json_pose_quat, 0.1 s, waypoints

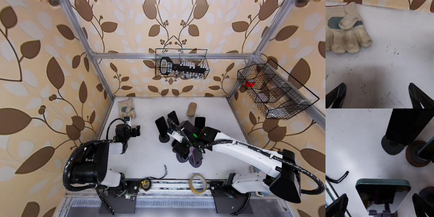R 206 -22 151, 25 38 -89, 85 -53 1, 93. L 368 291 62, 84 -10 -54, -5 -99 12, 93. Camera -61 63 802, 64 1 -77, 1 -100 0
{"right": {"position": [0.206, -0.022, 0.151], "rotation": [0.109, -0.851, -0.470, -0.205], "gripper": 0.093}, "left": {"position": [0.368, 0.291, 0.062], "rotation": [0.062, 0.878, 0.008, 0.475], "gripper": 0.093}}

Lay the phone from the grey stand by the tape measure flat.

{"right": {"position": [0.209, -0.023, 0.138], "rotation": [0.102, -0.856, -0.463, -0.206]}}
